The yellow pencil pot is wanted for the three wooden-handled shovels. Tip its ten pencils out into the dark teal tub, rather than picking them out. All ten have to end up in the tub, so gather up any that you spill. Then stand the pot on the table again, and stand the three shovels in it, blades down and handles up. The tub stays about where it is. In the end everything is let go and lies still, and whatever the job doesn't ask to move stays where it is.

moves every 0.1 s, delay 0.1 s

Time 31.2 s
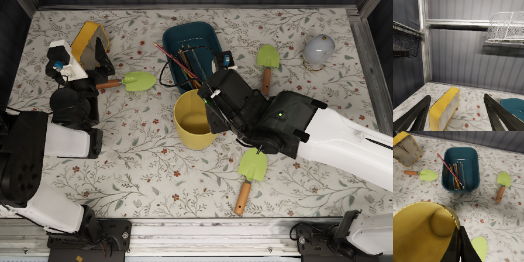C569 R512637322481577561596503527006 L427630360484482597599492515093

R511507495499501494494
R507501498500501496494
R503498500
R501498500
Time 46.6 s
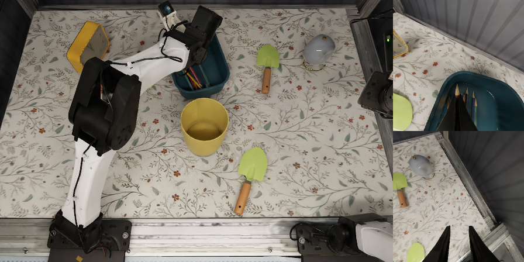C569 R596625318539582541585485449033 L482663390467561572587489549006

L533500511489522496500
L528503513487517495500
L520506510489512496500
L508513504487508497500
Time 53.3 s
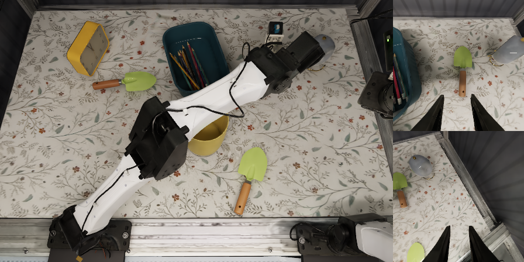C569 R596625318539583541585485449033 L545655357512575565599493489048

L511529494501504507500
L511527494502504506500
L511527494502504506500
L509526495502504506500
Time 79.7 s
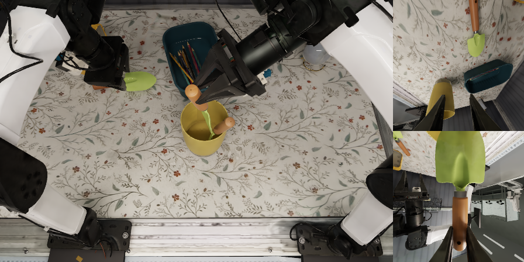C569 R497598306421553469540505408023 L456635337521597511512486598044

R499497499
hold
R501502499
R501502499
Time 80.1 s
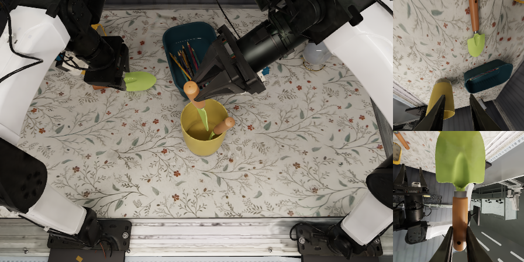C569 R497596306420551468540507409023 L456635337521597511512486598044

R501501499
hold
hold
hold
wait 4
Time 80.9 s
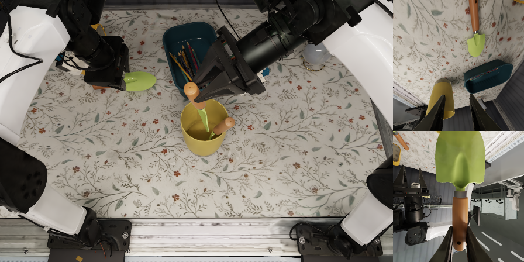C569 R497596305420551468540506409023 L456635337521597511512486598044

hold
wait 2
R501507504498500500490
R502513507496501500490
R502525513492501502490
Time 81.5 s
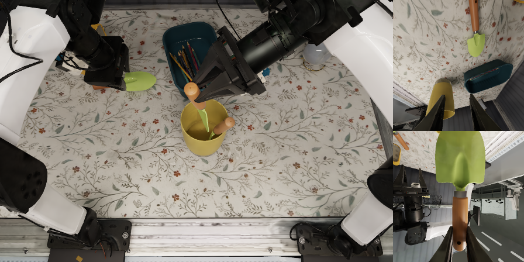C569 R497597306420551468540505409023 L456635337521597511512486598044

R502531518490501504490
R500534519490501506490
R498534519491501507490
R496538518491500507490
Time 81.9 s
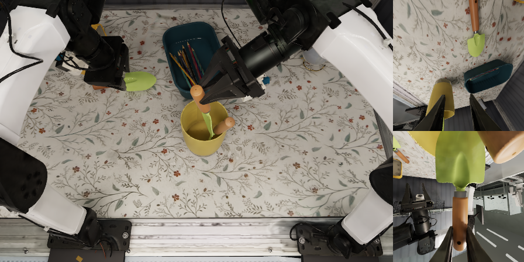C569 R499608310419549466537496407023 L456635337521597511512486598044

R495537517491500507490
R494530514493499506490
R494529512494499505490
R495526509494499505490
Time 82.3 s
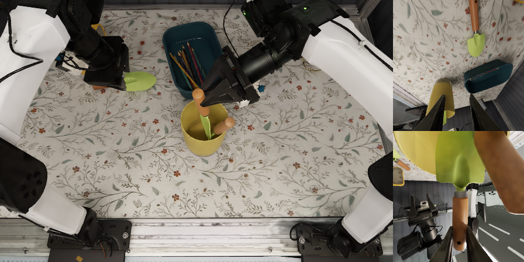C569 R499617314417544464535491407023 L456635337521597511512486598044

R496525508494499504490
R497524508494500504490
R496522508494500503490
R497519506494499503490
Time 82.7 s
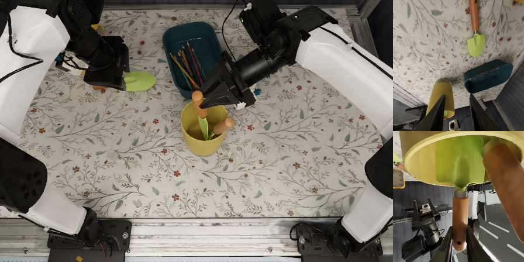C569 R499623316416541464535490407023 L456635337521597511512486598044

R497517505494499502490
R497518504494499502490
R498518503494499502490
R498519503493500502490
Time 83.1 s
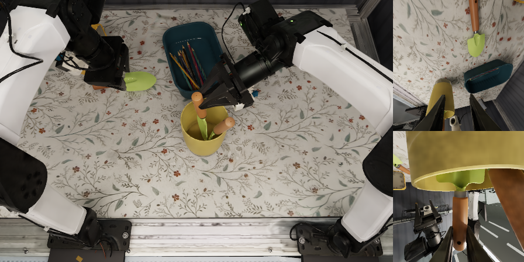C569 R499626317416540464535490407023 L456635337521597511512486598044

R498516503494500502490
R498513503494500501490
R498509502494499501490
R498509502494499501490
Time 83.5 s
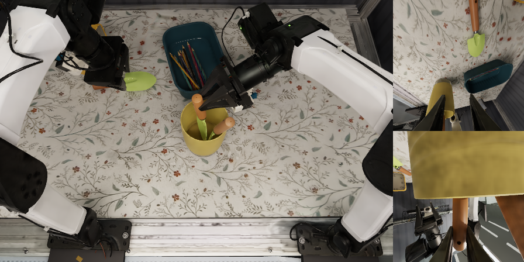C569 R499628317415540464535490407023 L456635337521597511512486598044

R498509502494499501490
R498508502494499501490
R499506501495499501490
hold
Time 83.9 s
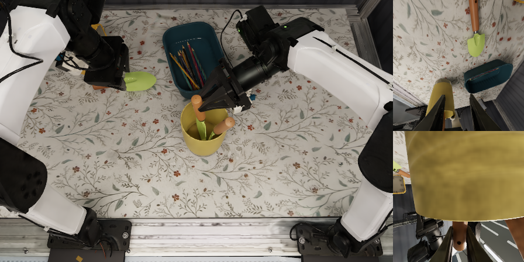C569 R498630318416538462535487407023 L456635337521597511512486598044

R500496500
R499495500
R500498500
hold
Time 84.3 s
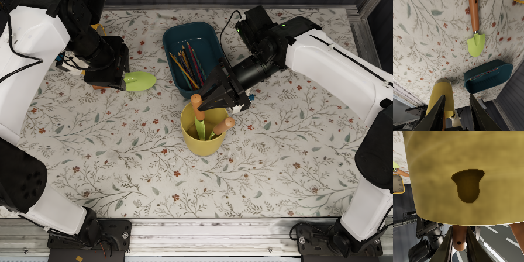C569 R498630318415536461536486408023 L456635337521597511512486598044

R500502499
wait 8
R501502499
hold
hold
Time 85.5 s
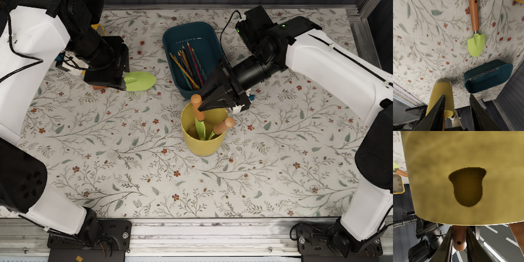C569 R498630318415536461536486408023 L456635337521597511512486598044

hold
hold
hold
R500500501500501500522 L493506506501497502500
R500500500500501500522 L486512512501495504500
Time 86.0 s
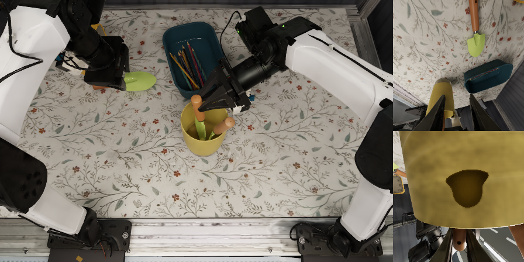C569 R498630317415536461536486408026 L456635337521597511512486598044

R500500500500500500515 L476521519501492506500
R500498501 L468528524501490508500
R500497501 L466531526502489509500
R503494503 L466530527503489510500
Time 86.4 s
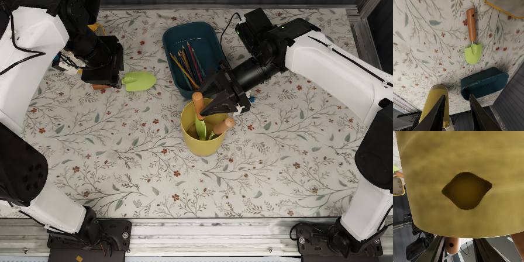C569 R498631317415536461536484408043 L450640342516598513506486599044

R506491504 L466528528504488510500
R508489505 L465528528504488510500
R513488506 L464530527504488511500
R516487506 L465532526504488511500
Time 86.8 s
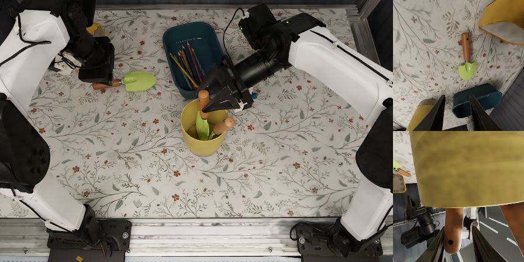C569 R500628319415536462536487407043 L441649349507598517497484599044

R519486507 L466532526504488511500
R526490508500502498500 L471532522503488511500
R532494507502503496500 L475531518503488510500
R538505505504505495500 L483522511502491508500
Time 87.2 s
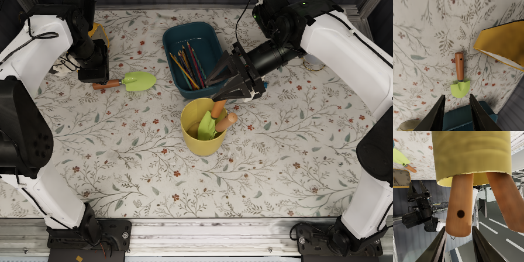C569 R506623323414537465534489406043 L433659356496598518489481598044

R541512504507505493500 L487512506502494505500
R538515500509505493500 L490504504502496504500
R537518499510504493500 L492502501501497503500
R537520500511504493500 L493502500500497503500
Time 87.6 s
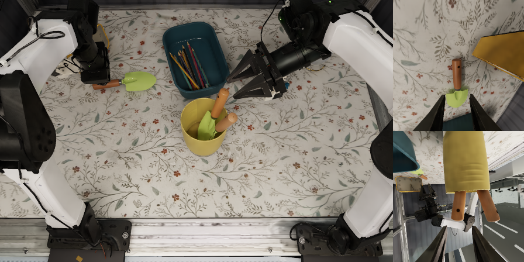C569 R518627325413541472526490404043 L431663358492598520485479597044

R536522502512504493500 L493503499500498502500
R538524503512504493500 L494503498
R538525503513504493500 L496502498
R537524503513503493500 L498500500
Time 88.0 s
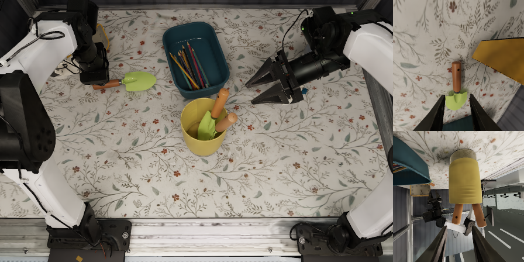C569 R529634326414547481519495402043 L429663358490598520484479596044

R536523503513503492500
R532520502512502493500
R527518501511502493500
R523515501509501494500
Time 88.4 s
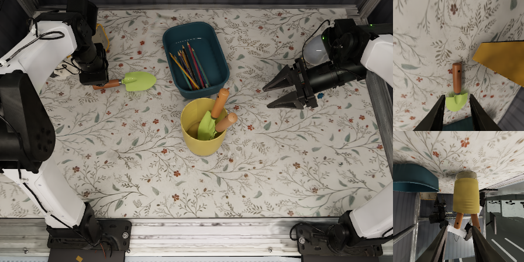C569 R541642327415552491512502401043 L429664358489598519484479596044

R519512500508501494500
R516510500507500495500
R514508499506500495500
R512507499506500495500
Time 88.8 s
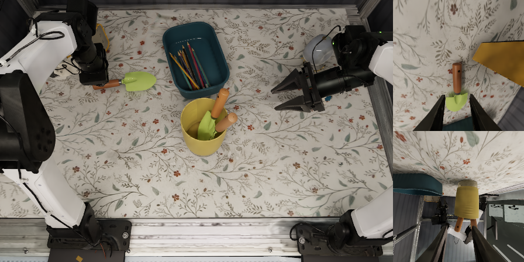C569 R545645328416554495510506401043 L429664358489598519484479596044

R511506498505500495500
R511506498505500495500
R511505498505500496500
R510505498504500496500
